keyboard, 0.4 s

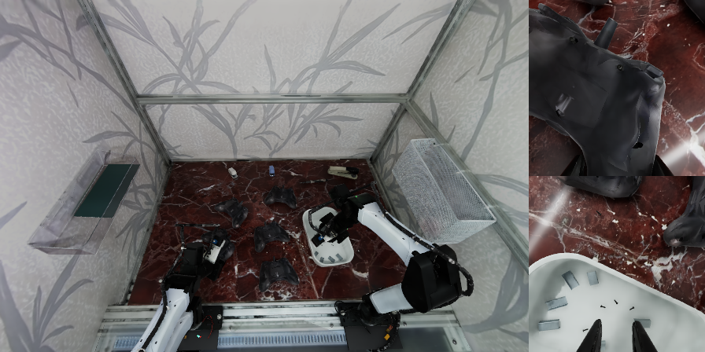R 224 793 328, -36 93 -6, -57 -17 80, 22. L -180 883 272, 30 79 54, 88 -1 -47, 50. Camera 912, 0 79 62, 100 0 0

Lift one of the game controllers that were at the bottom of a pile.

R> d8 f41 w5 q3 l6 L> f2 x41
